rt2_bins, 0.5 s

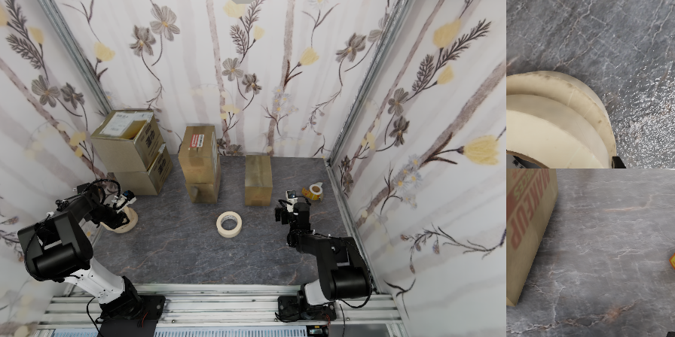R 380 -271 78, 87 9 -48, 14 -99 7, 95. L 307 443 59, 27 -15 -95, -49 -87 0, 24. Camera -111 -86 883, 67 -2 -75, 0 -100 3

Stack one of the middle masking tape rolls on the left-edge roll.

0 128 128 128 128 128 128 0 128 128 128 128 128 128 255
